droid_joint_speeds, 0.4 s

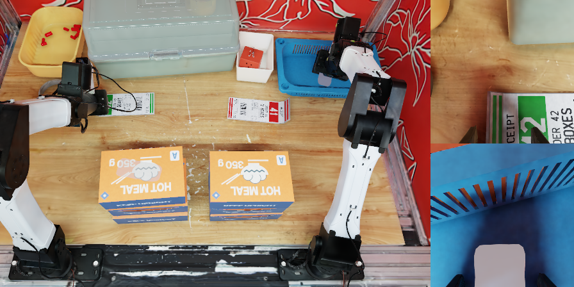R joints -9 139 112 -31 4 7, 579 -409 19, 50 -15 -85, -30 -95 0, 56. L joints -5 104 53 0 -6 -8, 435 281 28, 62 6 -78, 9 -100 0, 42. Camera -128 -16 852, 47 -4 -88, -1 -100 5

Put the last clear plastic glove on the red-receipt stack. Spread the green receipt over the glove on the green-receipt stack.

[0.00, 0.01, 0.02, -0.01, 0.01, 0.01, 0.67, 0.01, 0.00, 0.00, 0.00, 0.02, 0.00, 1.00]
